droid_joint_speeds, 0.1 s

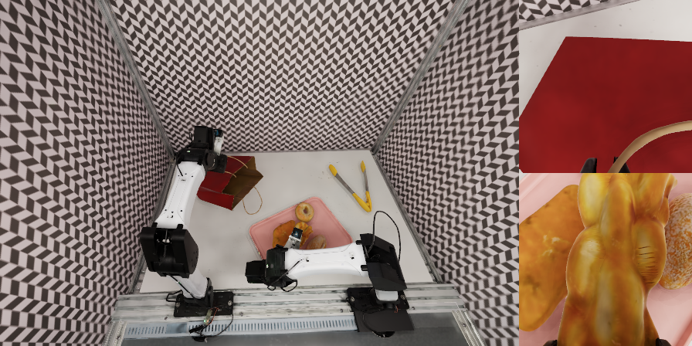R joints 84 114 86 -77 37 114, 137 -2 102, 57 -29 -77, -44 -90 1, 56. L joints -6 94 95 -51 2 9, 438 259 262, 63 -9 -78, -23 -97 -7, 8. Camera -112 116 881, 62 -2 -78, -3 -100 0

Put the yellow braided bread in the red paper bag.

[0.00, -0.10, -0.01, 0.06, 0.03, -0.16, 0.44, 0.00, 0.00, 0.00, 0.00, 0.00, 0.00, 0.92]
